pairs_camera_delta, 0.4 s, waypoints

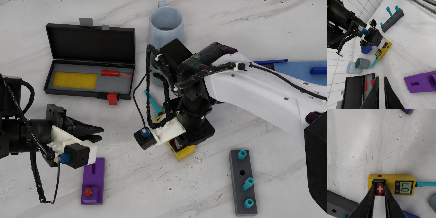R 32 67 706, -21 58 79, -51 -75 42, 19. L -133 49 633, 81 3 59, -18 96 20, 10. Camera 703, -1 -47 -88

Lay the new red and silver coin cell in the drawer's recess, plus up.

R: position x=-1 y=-3 z=-2 rotation rx=+0.3 ry=+0.2 rz=+0.0 grip=-6 | L: position x=+0 y=+0 z=+0 grip=-1
